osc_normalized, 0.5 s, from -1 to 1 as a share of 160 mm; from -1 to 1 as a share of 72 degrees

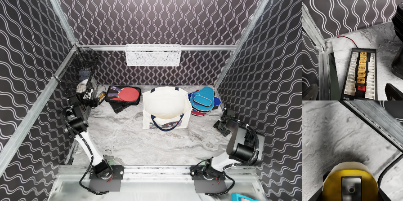R 278 -472 23, 24 -32 -92, -79 -61 1, 58. L 537 515 75, 88 -19 -43, -27 -95 -13, 93. Camera -123 38 883, 62 0 -79, 0 -100 0

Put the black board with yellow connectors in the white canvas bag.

[0.008, 0.044, 0.069, 0.000, -0.001, -0.002, 0.65, 0.019, -0.004, -0.045, 0.003, 0.047, 0.005, -0.98]
